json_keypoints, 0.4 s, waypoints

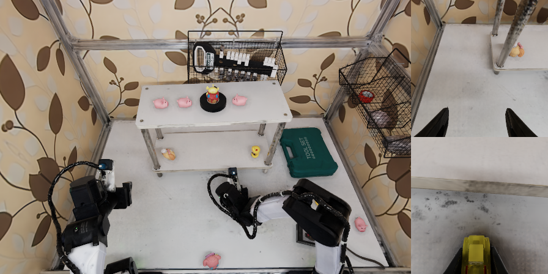R 337 -41 14, 79 6 -61, 9 -100 1, 28. L 246 336 216, 81 0 -59, 0 -100 0, 65. Camera -117 51 882, 64 1 -77, -1 -100 -2
{"right": {"points": [241.7, -48.5, 87.2, 334.5, -17.2, 13.8, 338.7, -64.8, 14.3]}, "left": {"points": [149.1, 335.9, 286.4, 246.2, 293.6, 215.8, 246.1, 378.3, 215.8]}}

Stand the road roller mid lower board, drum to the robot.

{"right": {"points": [241.5, -48.8, 111.2, 337.9, -17.7, 43.5, 341.3, -60.4, 42.2]}, "left": {"points": [149.2, 335.9, 286.4, 246.1, 293.3, 215.7, 246.2, 378.2, 215.7]}}
